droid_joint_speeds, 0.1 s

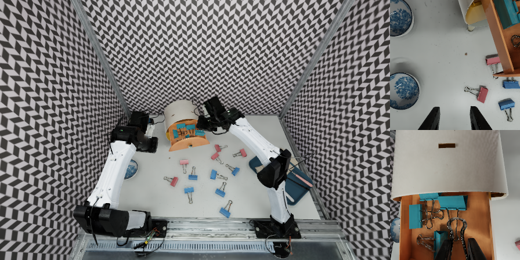R joints 38 123 131 -57 -6 37, 431 50 249, 44 48 -76, 17 -87 -45, 19. L joints -6 78 87 -75 -1 0, 299 280 253, 40 -2 -92, -9 -100 -1, 31. Camera -103 64 880, 63 1 -78, 1 -100 -1

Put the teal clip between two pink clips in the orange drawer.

[0.04, 0.08, 0.07, -0.04, 0.02, 0.03, 0.96, 0.00, 0.00, 0.00, 0.00, 0.01, 0.01, 0.66]
